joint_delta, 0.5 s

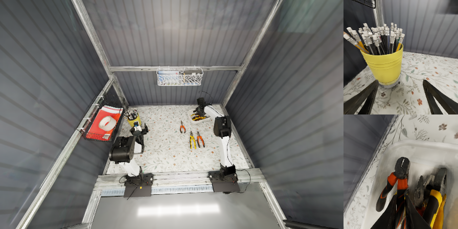R joints 9 139 119 -40 16 64, 585 -258 60, 50 -20 -85, -77 -55 -32, 15. L joints 1 99 19 70 -11 -3, 401 344 117, 96 21 -16, 22 -97 4, 89. Camera -119 76 884, 64 -2 -77, -4 -100 0

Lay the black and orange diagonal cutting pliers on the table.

R511436472563522493485
